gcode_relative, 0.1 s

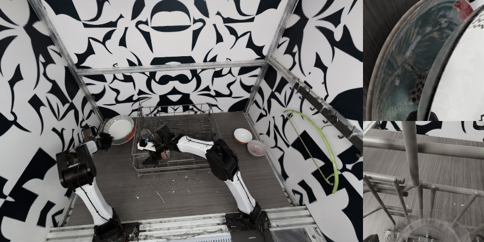R 316 190 130, -15 87 -47, 98 19 3, 76. L 508 430 63, 74 -16 -66, 60 -29 74, 5. Camera -125 10 862, 68 -5 -73, -8 -100 -1

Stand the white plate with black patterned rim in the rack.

T1 G91 G1 X0.3 Y-5.4 Z8.5 A0.0 B-0.3 C0.2 S83.3
T2 G91 G1 X2.8 Y-1.1 Z27.6 A0.2 B-1.0 C0.0 S0.0
